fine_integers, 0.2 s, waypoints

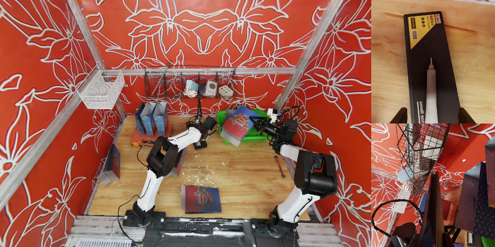R 467 -235 255, 64 77 3, 28 -20 -94, 24. L 469 48 100, 63 10 -77, 18 -98 2, 50. Camera -151 72 881, 67 6 -74, 7 -100 -2
46689,-23466,25538,-15806,2748,-8238,2382,46909,4846,10042,-29020,-2646,-10460,4989

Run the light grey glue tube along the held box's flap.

46599,-23462,25833,-15784,2701,-8277,2012,46937,4825,10061,-29029,-2664,-10465,5046
